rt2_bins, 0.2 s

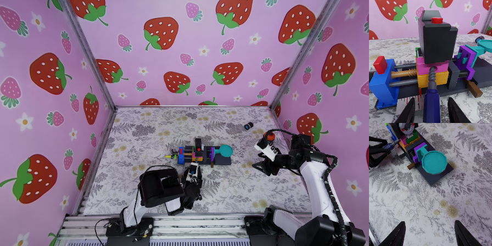R 231 -272 182, 42 52 -74, 77 -63 -1, 63. L 254 10 64, 96 -24 -15, -24 -97 1, 42. Camera -123 66 883, 64 0 -77, -1 -100 0

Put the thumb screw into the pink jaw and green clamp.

0 128 128 128 128 128 128 81 128 128 128 128 128 128 138
